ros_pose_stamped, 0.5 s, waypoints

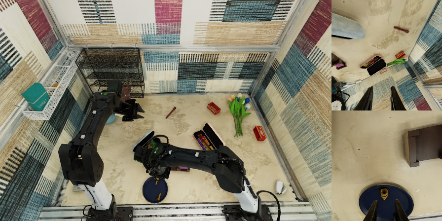R 164 89 58, 6 3 -100, -29 -96 -5, 25. L 396 169 228, 28 -60 -75, 91 -9 41, 25. Camera -108 54 875, 63 0 -77, -1 -100 -1
right_pose: {position: {x: 0.1643, y: 0.0887, z: 0.0579}, orientation: {x: -0.989, y: 0.145, z: -0.026, w: 0.020}}
right_gripper: {position: 0.0254}
left_pose: {position: {x: 0.3962, y: 0.1691, z: 0.2280}, orientation: {x: 0.735, y: 0.579, z: -0.083, w: 0.344}}
left_gripper: {position: 0.0252}

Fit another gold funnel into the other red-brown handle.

right_pose: {position: {x: 0.1553, y: 0.0983, z: 0.0751}, orientation: {x: -0.988, y: 0.145, z: -0.015, w: 0.055}}
right_gripper: {position: 0.0257}
left_pose: {position: {x: 0.3963, y: 0.1691, z: 0.2281}, orientation: {x: 0.735, y: 0.579, z: -0.083, w: 0.344}}
left_gripper: {position: 0.0257}
